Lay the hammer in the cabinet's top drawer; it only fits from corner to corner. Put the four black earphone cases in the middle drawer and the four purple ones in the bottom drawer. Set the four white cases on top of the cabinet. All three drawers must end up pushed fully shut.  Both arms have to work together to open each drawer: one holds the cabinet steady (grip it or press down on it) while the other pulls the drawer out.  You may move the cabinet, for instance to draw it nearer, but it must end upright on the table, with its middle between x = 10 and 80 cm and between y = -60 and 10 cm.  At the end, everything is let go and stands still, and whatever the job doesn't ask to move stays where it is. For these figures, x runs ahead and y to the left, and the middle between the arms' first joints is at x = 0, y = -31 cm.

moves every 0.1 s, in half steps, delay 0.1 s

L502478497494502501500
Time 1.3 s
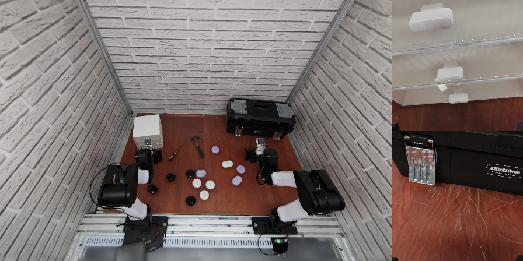C551 R593699378496541591600496506088 L434706374483547586598512513088

L503456495488504504500
L508460486479510508500
L510476483469514512500
L515518464457518513500
L519546450445522513500
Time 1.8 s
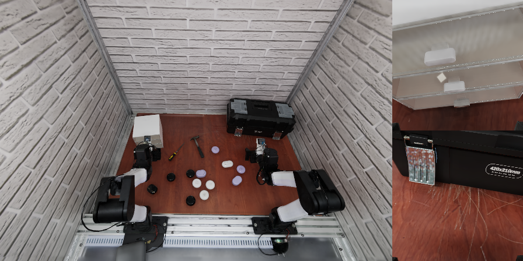C551 R593699378496541591600496506088 L435698373483551585598515510088

L520540444445524513500
L522524445449526513500
L522512441453528511500
L522510434453528511500
L521508424453528508500
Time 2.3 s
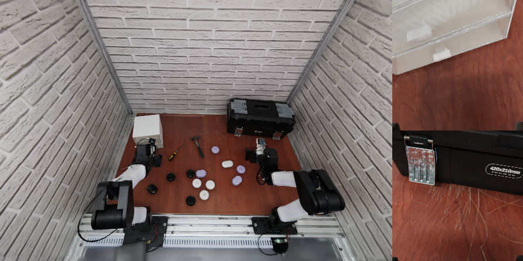C551 R593699378496541591600496506088 L437705364489576564597523490088

L521504419453530508500
L522498415452530506500
L522492410452530506500
L522488403451530503500
L523484397450532502500
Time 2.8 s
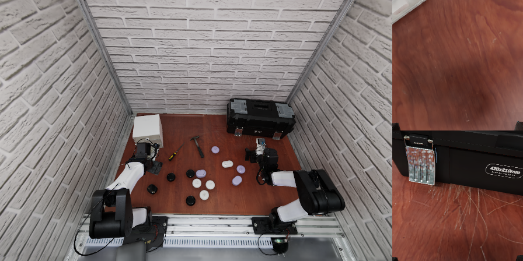C551 R593699378496541591600496506088 L440705351494590543592521469088

L520478390451532500500
L522474389451532500500
L517478412463524499500
L515478418464522497500
L512478423467518496500
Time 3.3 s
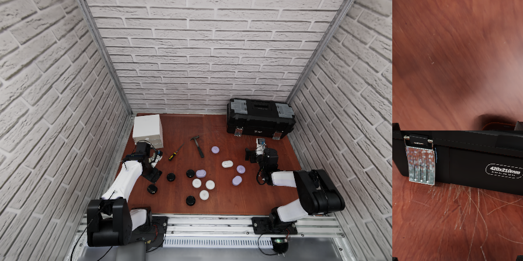C551 R593699378496541591600496506088 L443702336498598520586512450088

L514474428472518497500
L511474436476516497500
L510486445479514496500
L509496454483512497500
L509502463486508496500
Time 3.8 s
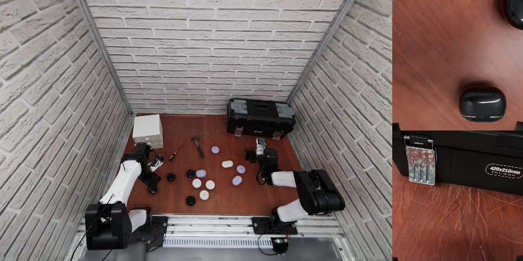C551 R593699378496541591600496506088 L444700328500600507581504442088

L508506468488508497500
L509508466488508497500
L509512463486506496500
L509512463486506496500
L507508466488506497500
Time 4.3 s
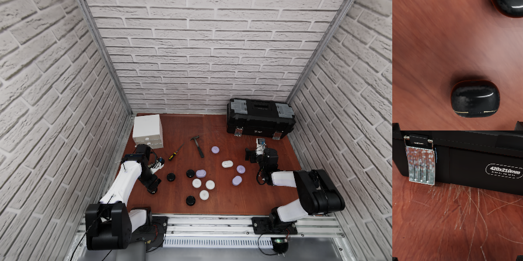C551 R593699378496541591600496506088 L445701325501600503580501439088

L506506471489504498500
L506502475492504498500
L506502475492504498500
L506500478492502498500
L506500478492502498500
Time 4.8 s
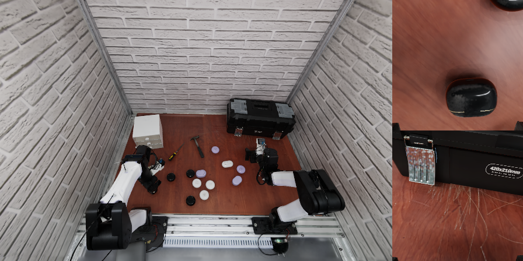C551 R593699378496541591600496506088 L445702324501600501579500439088

L505500480494502499500
L504500486
L501500491
hold
hold
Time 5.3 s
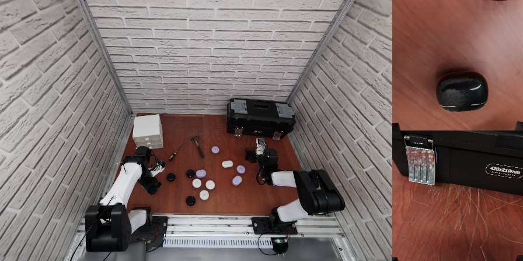C551 R593699378496541591600496506088 L445702322502600499578498438088

hold
hold
L506520501500490500491
L508538502500482500491
L510540504500480500495
L506538513503484499500
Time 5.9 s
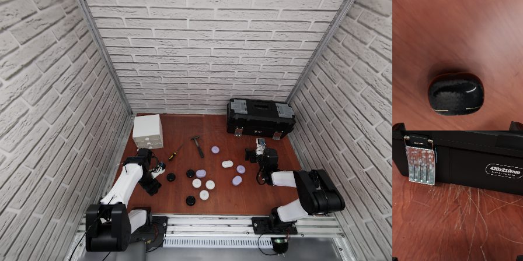C551 R593699378496541591600496506088 L446705320502600496580496440079

L505532519507488500500
L503532518507490500500
L502528515506492501500
L501524517506494501500
L501520517504494500500
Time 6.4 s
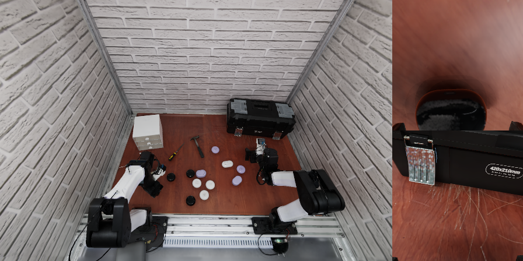C551 R593699378496541591600496506088 L447711319502600496583496444079

L501520514504494500500
L500522512504494500500
L500518512504496500500
L500512512
L501504514
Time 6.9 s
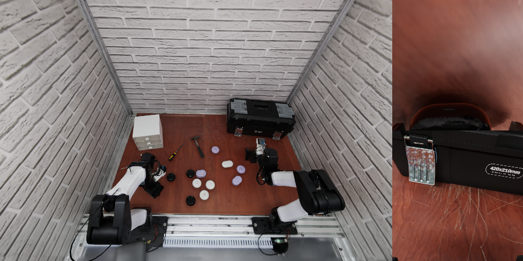C551 R593699378496541591600496506088 L447715320502600497583496445079

L500504512
L499504509
L499504509
L500502507
L500502504
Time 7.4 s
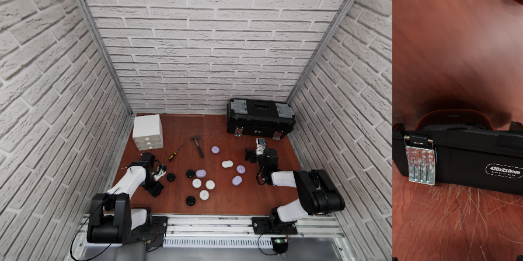C551 R593699378496541591600496506088 L447715321502600498584497445079

hold
hold
hold
hold
hold
L501500498500500500460
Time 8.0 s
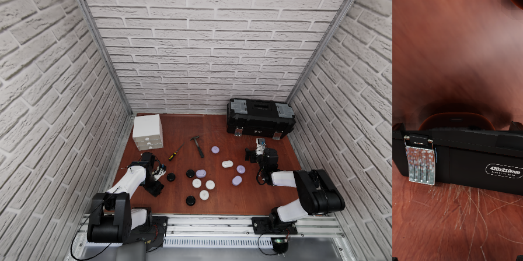C551 R593699378496541591600496506088 L447715321502600499584497446079

L501500498500500500460
L501500498500500500460
L499500497500500500460
L499500497500500500460
L498500499500500500460
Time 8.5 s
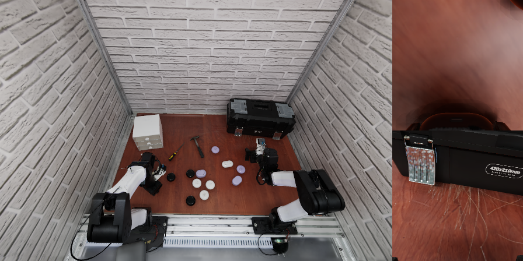C551 R593699378496541591600496506088 L447715321502600499584497446055

L515468518
L529438537500502500490
L542430561500504500490
L547438573502502501490
L546458566497500501490
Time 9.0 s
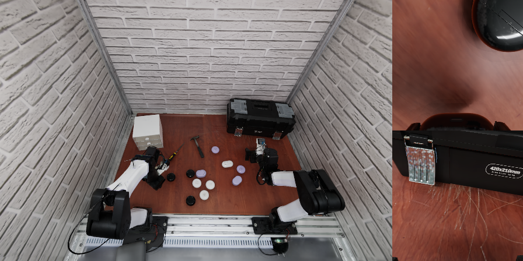C551 R593699378496541591600496506088 L452708328503600500582498443055

L532472543
L536474548497500501490
L545476553
L559476564500504500490
L546480554
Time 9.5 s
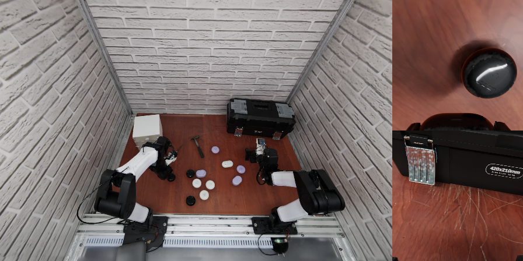C551 R593699378496541591600496506088 L461704339502600497580497440055

L548484548502500501490
L555488548500500500490
L569490556500504500490
L552492549
L554494542
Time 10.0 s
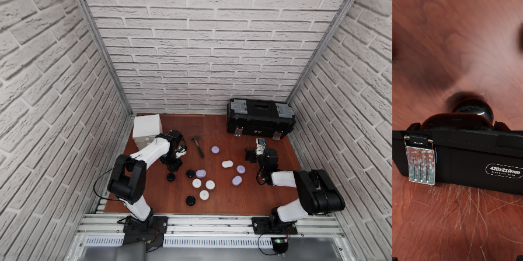C551 R593699378496541591600496506088 L473704349502600498578497437055

L560496539502500501490
L576498544502502501490
L561500538
L558504531499500502490
L562506529499500502490
